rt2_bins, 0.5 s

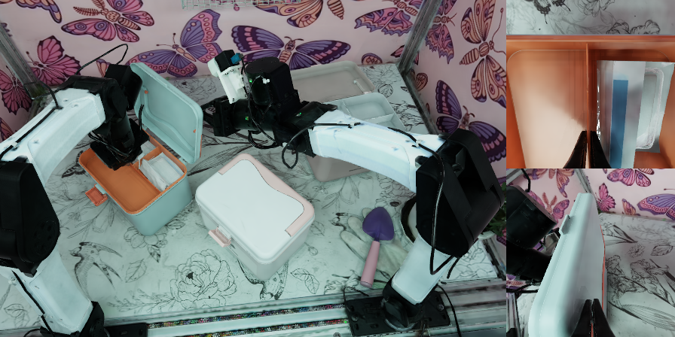R 376 55 247, 48 80 -36, 66 -60 -46, 0. L 360 240 125, 16 13 -98, 65 -76 0, 2. Camera -128 5 782, 55 -6 -83, -10 -99 0

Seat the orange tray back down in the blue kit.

0 127 114 124 126 130 133 255 128 128 128 128 128 128 255
